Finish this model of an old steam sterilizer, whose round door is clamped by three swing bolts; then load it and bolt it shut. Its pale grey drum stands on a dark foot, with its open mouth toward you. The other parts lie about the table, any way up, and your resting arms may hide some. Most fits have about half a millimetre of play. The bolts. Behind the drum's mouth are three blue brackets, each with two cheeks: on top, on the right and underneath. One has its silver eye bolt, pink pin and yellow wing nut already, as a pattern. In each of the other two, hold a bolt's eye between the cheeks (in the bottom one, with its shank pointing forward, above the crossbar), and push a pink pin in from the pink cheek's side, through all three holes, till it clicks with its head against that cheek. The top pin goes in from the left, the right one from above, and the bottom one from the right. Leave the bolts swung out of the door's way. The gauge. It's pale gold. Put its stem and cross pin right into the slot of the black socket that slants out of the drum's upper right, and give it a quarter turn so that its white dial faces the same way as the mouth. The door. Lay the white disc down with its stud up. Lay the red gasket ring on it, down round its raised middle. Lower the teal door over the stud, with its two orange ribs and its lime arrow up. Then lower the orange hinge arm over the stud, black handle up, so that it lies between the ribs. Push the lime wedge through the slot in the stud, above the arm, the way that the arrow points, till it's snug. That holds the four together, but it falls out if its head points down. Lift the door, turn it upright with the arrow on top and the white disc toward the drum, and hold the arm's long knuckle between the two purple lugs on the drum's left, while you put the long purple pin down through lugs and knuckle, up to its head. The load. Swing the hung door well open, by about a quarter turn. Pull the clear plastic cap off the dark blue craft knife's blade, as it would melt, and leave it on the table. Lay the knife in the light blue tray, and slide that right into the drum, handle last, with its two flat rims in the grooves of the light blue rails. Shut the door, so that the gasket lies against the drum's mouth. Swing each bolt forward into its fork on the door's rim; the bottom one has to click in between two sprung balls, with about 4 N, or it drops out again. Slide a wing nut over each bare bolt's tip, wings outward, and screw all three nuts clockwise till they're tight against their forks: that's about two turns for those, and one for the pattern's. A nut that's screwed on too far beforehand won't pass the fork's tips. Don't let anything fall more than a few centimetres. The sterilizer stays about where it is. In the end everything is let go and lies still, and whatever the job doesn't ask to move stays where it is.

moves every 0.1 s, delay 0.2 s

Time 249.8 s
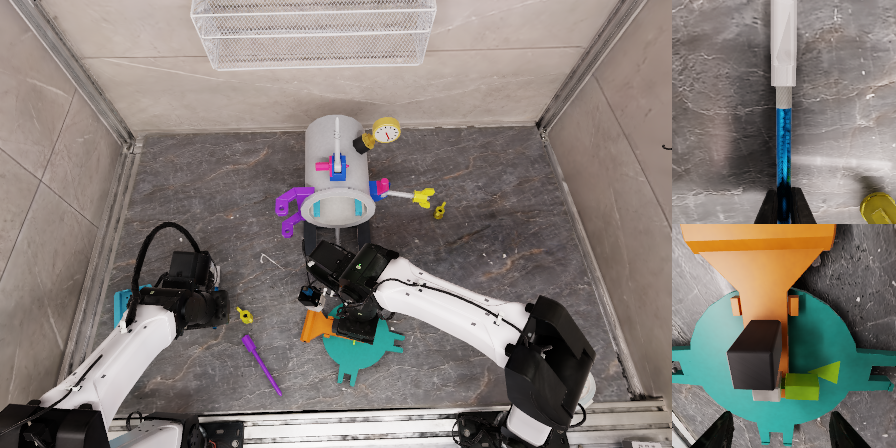C563 R510693293498600493527507596059 L432705302500598520599497511007

R508471487506522509500 L497464468496512484494
R500479491505523510500 L499460466498512482494
R495488496504518508500 L504467473500511485494
R489495502504519509500 L506464475503510485494
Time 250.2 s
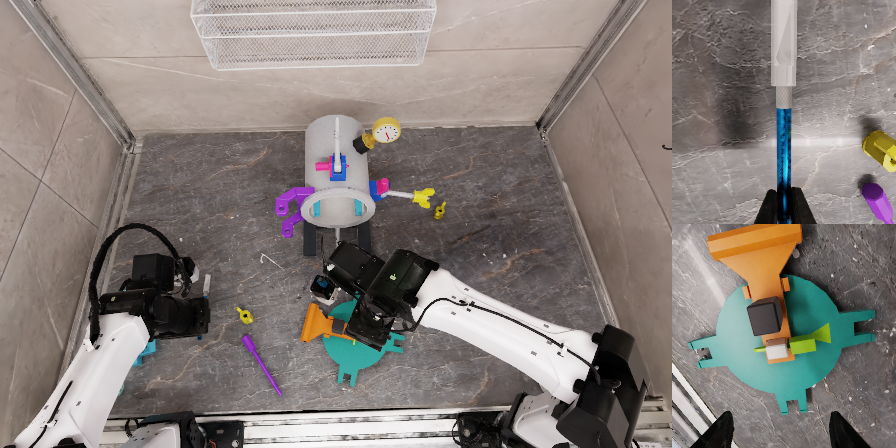C563 R513682290489599500544505590059 L428698294513598515599486507007

R484496505504521510500 L505461476506509485494
R480495506505524513500 L507458481509509486494
R477492507505525515500 L513460485510512489494
R476491507504526516500 L530469489507519490494
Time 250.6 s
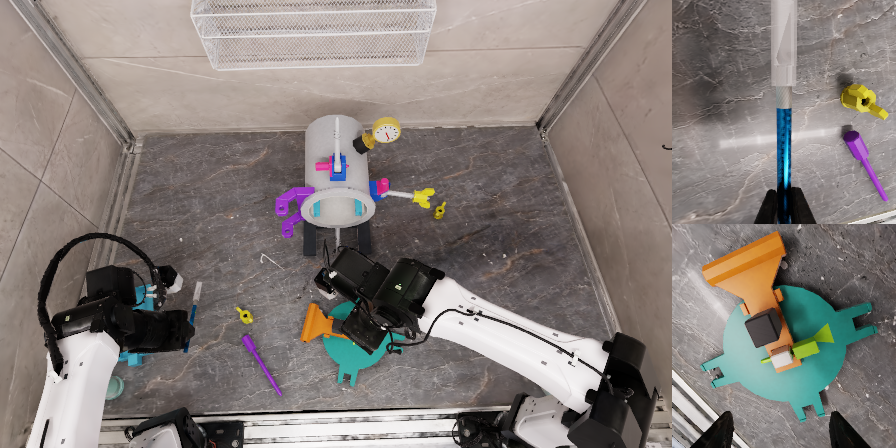C563 R510682290484599504560506580059 L425689288526595517596474503007

R475489508504526517500 L540476491503523490494
R475488508503526518500 L545480492501525491494
R476488507503525519500 L546482492500525492494
R476486507502525519500 L541484491499523493494
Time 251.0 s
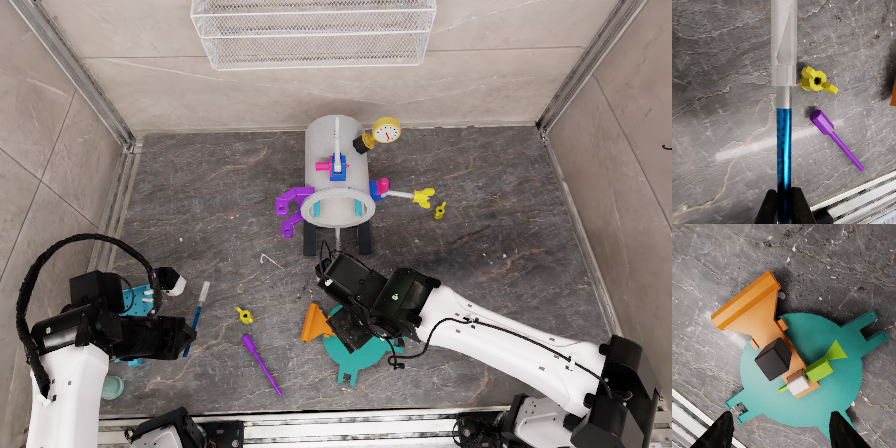C563 R504683291476596510576512564059 L432682285535592518593467485007

R475484507502525520500 L538484490499521493494
R474482507501525521500 L529485492499516494494
R475482506501525521500 L522487493500511495494
R476481506500524521500 L514488495500506496494
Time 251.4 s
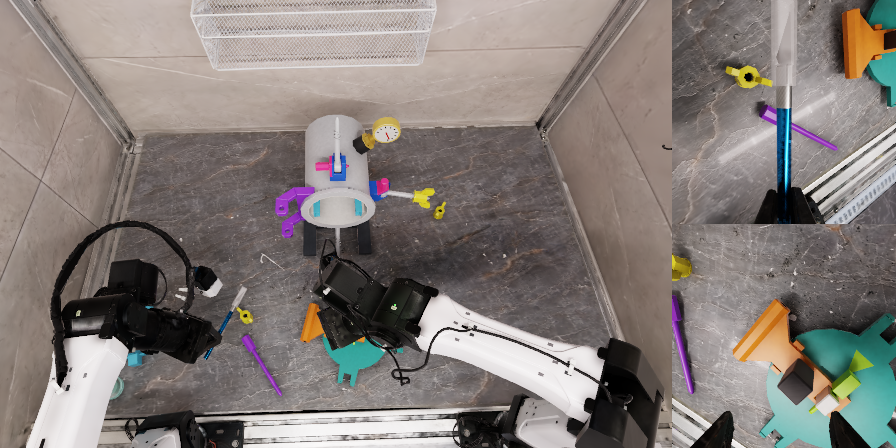C563 R498683292467593516587524544059 L444680283542590506585463463007

R476480506499524522500 L509489497500504497494
R477479506498523523500 L507489498500502497494
R477477505498523523500 L506490498501502497494
R477476504497522523500 L506490498501502497494
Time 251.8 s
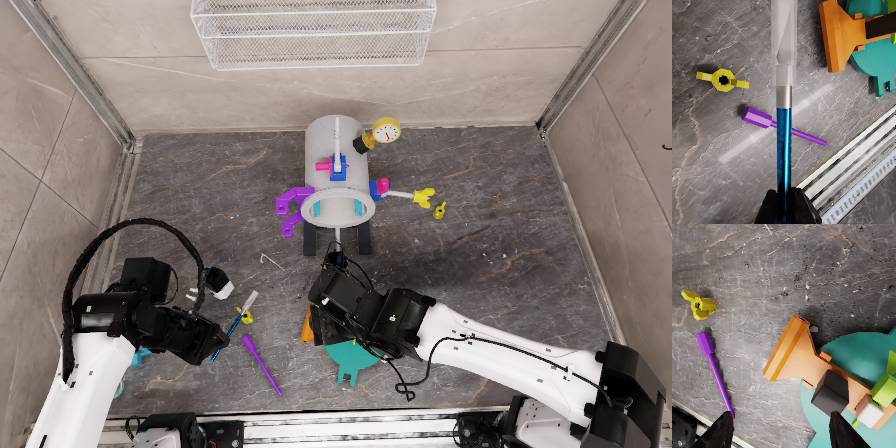C563 R492683292458588521590538523059 L447680282544590503582461458007

R477475504497522524500 L506490498501502497494
R477475504495522524500 L506491498501502497494
R477474504495521524500 L504494499
R469471508494520523500 L502497498
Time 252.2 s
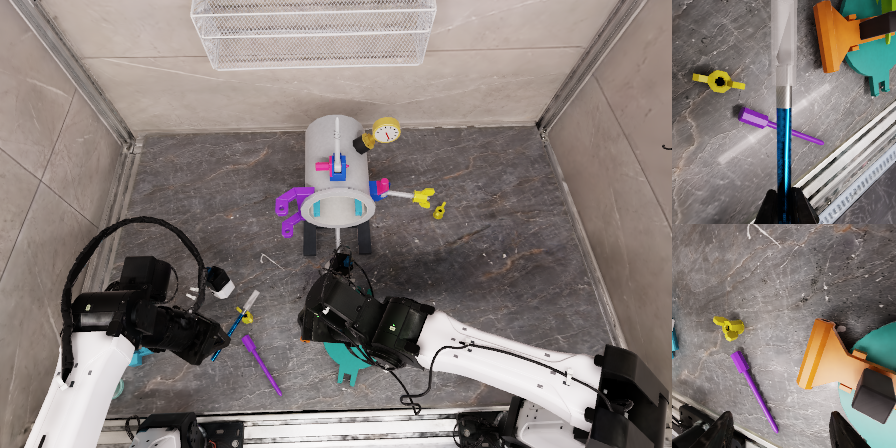C563 R487681292449582525585552501059 L447678282545589502581460457007

R464471511495518522500 L501498499
R467474512497514518500
R467476513498511515500
R470478511499509513500
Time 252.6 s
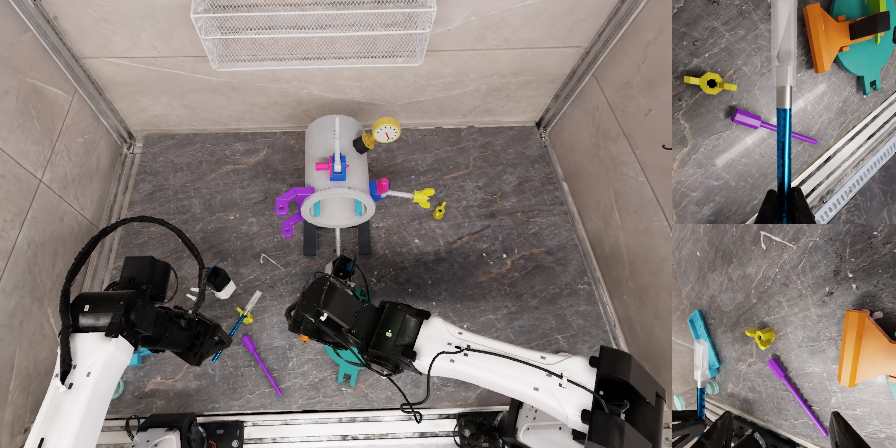C563 R480678293441576528574564481059 L448677281546589502580459456007

R472478511500507512500
R475480509501506511500
R479481508502505509500
R481482507502504508500
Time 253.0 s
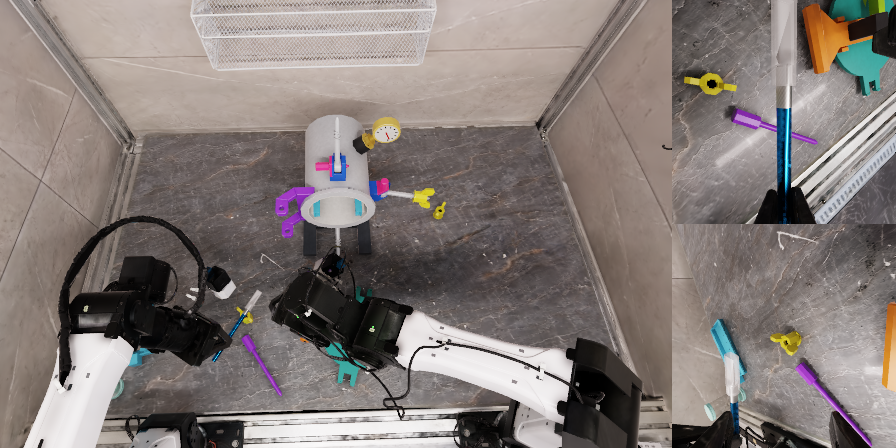C563 R473676295438573529567568472059 L448677281547588502580459456007

R484482506503503508500
R484482506503503508500
R484483506503503507500
R482483507503503507500
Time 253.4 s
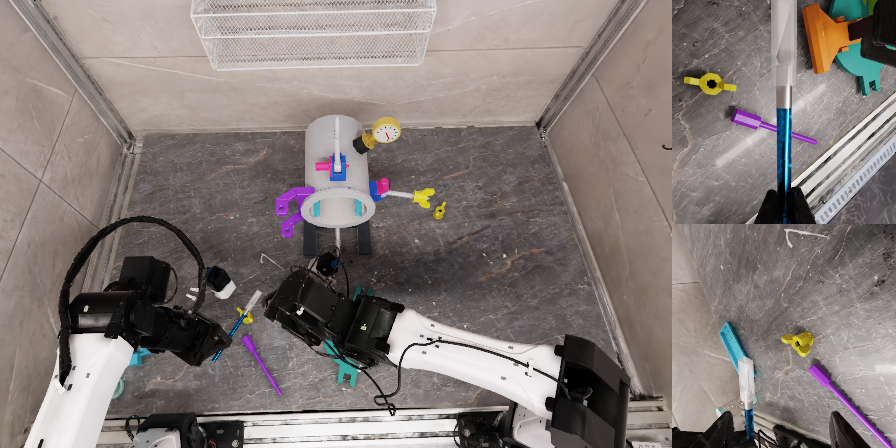C563 R470675296437572530564570468059 L448677281547588502580459456007

R484484506503502507500
R488484505503501506500
R490484504503501506500
R490484504504501506500
